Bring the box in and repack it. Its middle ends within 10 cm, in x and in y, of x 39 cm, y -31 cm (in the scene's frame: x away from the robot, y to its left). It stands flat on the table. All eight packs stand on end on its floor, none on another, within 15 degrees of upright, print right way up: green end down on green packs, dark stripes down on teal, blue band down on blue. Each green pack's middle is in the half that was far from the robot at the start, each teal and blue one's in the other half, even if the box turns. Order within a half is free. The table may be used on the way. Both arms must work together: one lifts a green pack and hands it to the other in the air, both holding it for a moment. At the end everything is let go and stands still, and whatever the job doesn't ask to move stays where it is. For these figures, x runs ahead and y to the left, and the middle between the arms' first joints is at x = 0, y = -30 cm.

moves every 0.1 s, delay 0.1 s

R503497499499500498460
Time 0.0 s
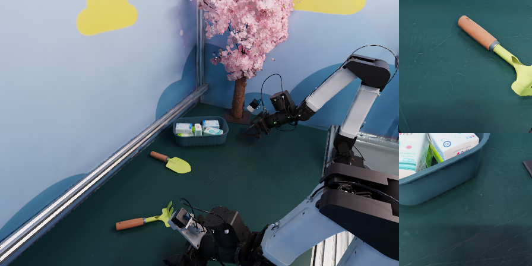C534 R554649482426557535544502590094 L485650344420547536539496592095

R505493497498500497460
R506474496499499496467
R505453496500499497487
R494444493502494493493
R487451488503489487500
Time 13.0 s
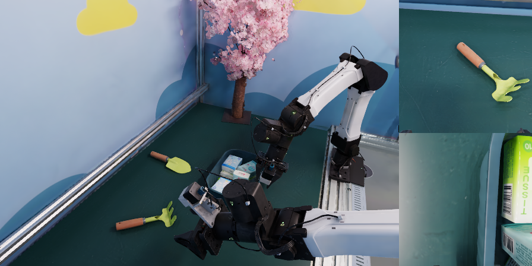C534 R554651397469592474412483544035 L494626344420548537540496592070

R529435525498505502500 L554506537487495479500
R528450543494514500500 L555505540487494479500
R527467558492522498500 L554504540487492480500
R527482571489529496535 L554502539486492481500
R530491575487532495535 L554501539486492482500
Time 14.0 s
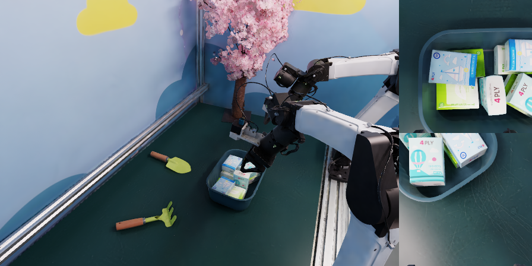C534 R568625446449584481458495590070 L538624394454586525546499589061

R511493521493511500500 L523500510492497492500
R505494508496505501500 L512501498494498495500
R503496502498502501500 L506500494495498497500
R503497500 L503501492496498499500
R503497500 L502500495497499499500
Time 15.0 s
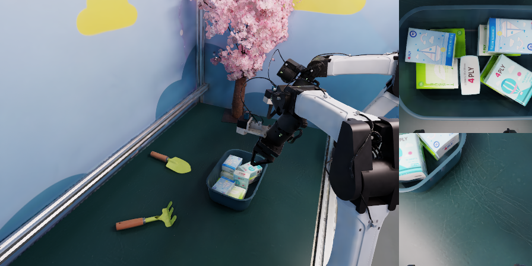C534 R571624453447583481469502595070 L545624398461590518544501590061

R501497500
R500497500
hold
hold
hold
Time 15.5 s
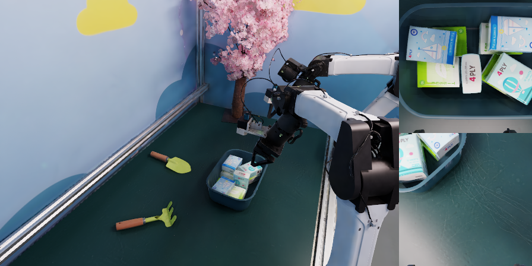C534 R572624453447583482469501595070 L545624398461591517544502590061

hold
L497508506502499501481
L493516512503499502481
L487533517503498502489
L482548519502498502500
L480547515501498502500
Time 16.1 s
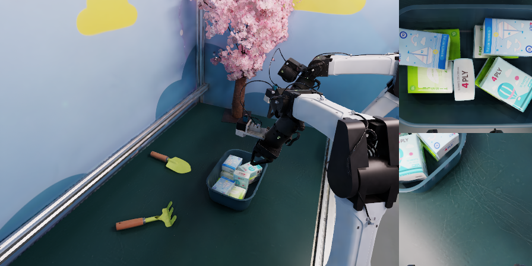C534 R572624453447583482469501595070 L545629401461590518544501590042

L478539512501498502500
L480527510502499502500
L482522508502501503500
L485521505
L486521502
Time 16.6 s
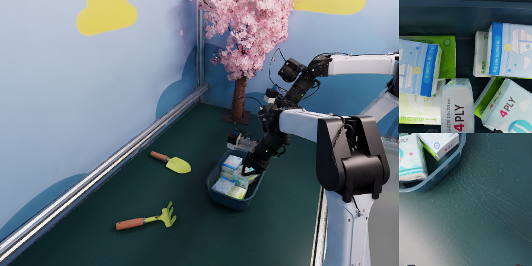C534 R572624453447583482469501595070 L540643405461590517541501591042

L489515501
L491510499499500501500
L493506498
L493505497
L493503497
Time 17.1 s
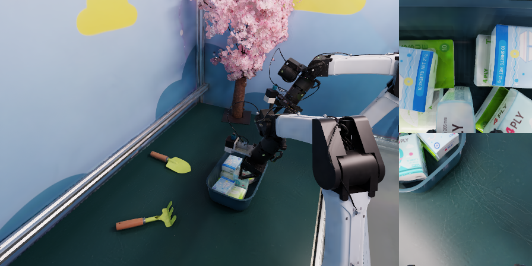C534 R572624453447583482469501595070 L538647406460590517542501591042

L493503497
L495503498500500501475
L497504498499501501475
L499503498499501501486
L500501498
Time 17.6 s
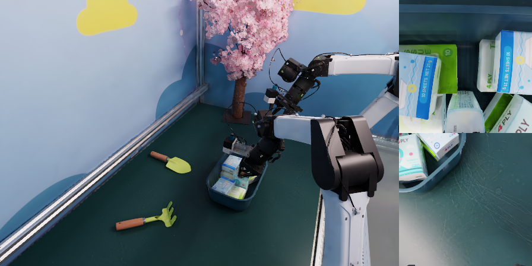C534 R572624453447583482469501595070 L537647405460590517542501591019

L500501498
hold
L500500498
L500500497
L500495496498500500500
L500489495
L501471493497500500500
L502454493497500500500
R500500501 L503434495
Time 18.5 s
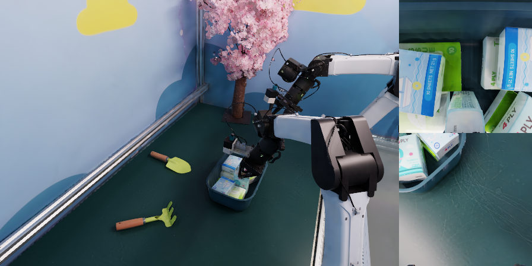C534 R572624453447583482469501595070 L537646404460591515542504591019

R499500502500501499500 L504422495502500500500
R496501499500506498523 L506430482
R492503497499511497523 L507442469503500500500
R484506487499522494513 L508461446
R476507480499530492500 L508475432502501500500
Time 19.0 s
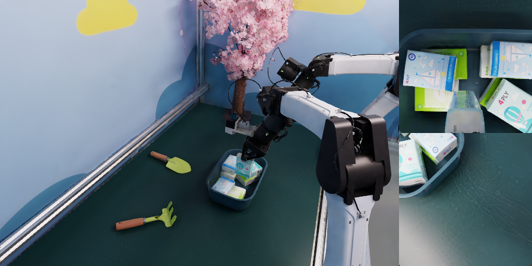C534 R570623452447583483474502596092 L537625401460590516542503591019

R468509469499539489500 L507485422
R462510468499548487500 L505487422503502500500
R456510467501552486500 L505488426505502500500
R456511468502554487500 L505489429506502500500
R463511473503549488500 L505495441506502500500
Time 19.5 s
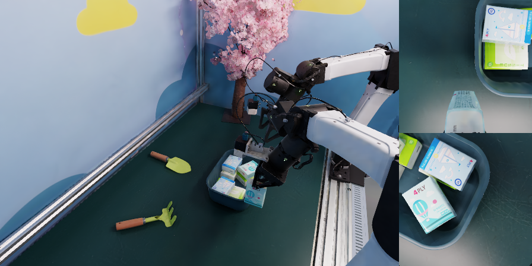C534 R555625431457590498508506599093 L540623367459590513542506590019

R471510477504544489500 L505501451506502499500
R482509488504534491500 L505516470504502499500
R490508495505525493500 L504529484504502498500
R501508504505516494500 L504527497504502498500
R504507508506510496500 L502519504505502499500
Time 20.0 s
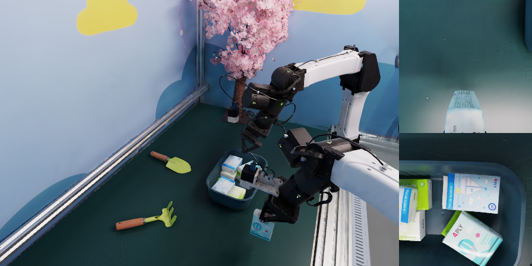C534 R542626419468594511546505589093 L541630347459590513543507590019

R505508508506505497500 L501503511508501500500
R504508508506503497500 L501496511508501500500
R503508507506502497500 L501492510508501500500
R503507507506502497500 L501492508507501500500
R503507506505501497500 L502492507506501499500
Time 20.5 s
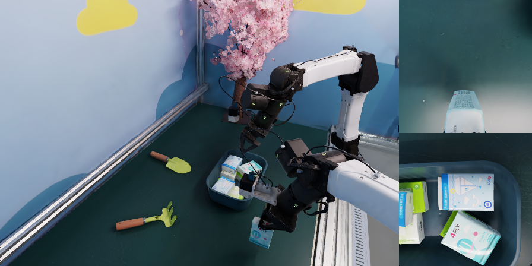C534 R542626420470595514551504586093 L541635347459590513543506590019

R502506504504501498500 L502493506506501499500
R501503502 L502494506505501499500
R501502501 L501495504503500500500
L500497503
L500497502
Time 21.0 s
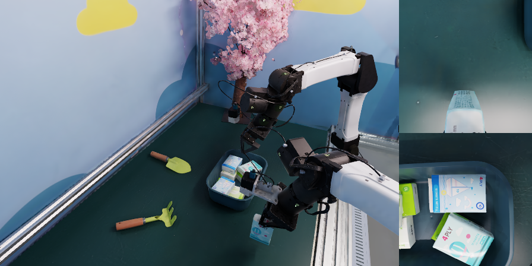C534 R543627421472594518552499586093 L541634348460590518544502590019

L500498502
L500498502
L500498502
L500498502
hold
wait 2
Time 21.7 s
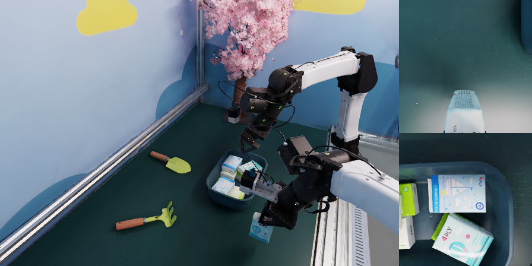C534 R543628421472594518552499586093 L541633349460590518544501590019

hold
hold
hold
R493507499499499501500 L499506501501500500500
R487513499499498502500 L498512503502500500500
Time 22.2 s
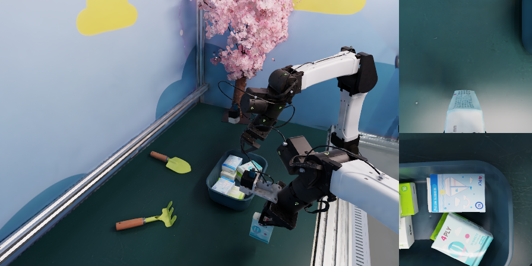C534 R543628422472594518552499586093 L541633349460590518543501590019

R478529500499498502500 L498528503
R471540500499497503500 L499544501
R470549503499497503500 L500543499
R471551506498497503500 L500534500500501500500
R475540505498498504500 L499517503
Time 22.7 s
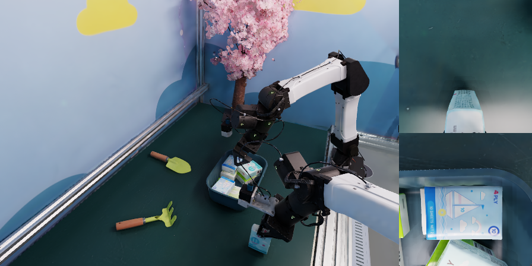C534 R538644422475595519551496586093 L542645348460590517543503590019

R478529504498498504500 L499509502
R484513501498498504500 L499506500
R489504499498498504500 L500506498
R493499499498498503500 L500507497
R495498499498498502500 L501507496
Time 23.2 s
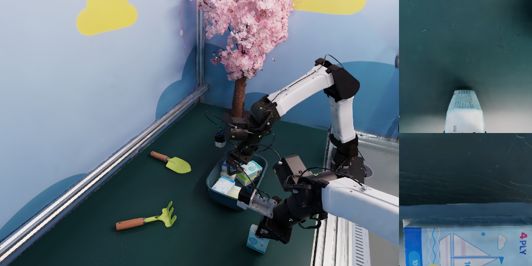C534 R533654424474595519550497586093 L541646350459589519543501590019

R496497499 L501507496499500499523
R496498500 L501505497499501499523
R497498500 L501502499499501500513
R497498500
R498498500499500501470
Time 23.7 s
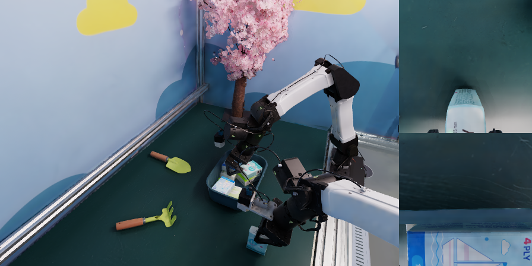C534 R533654424473595517550498587093 L541648349460590518543501590041

R499498499499500501470
R499498500500500500484
R500498500
R500498500
R500498500
